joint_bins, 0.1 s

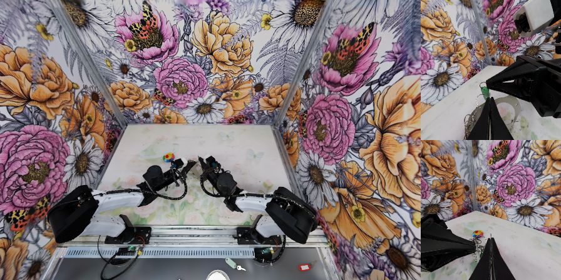R joints 50 77 22 60 13 -1, 277 -34 226, 80 59 8, 59 -80 1, 1. L joints -44 78 25 52 10 13, 262 4 217, 58 -81 -1, -79 -56 -23, 2. Camera -149 -83 875, 65 1 -76, 0 -100 0

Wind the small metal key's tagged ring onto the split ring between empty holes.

128 128 128 128 128 128 0 128 128 128 128 128 128 0
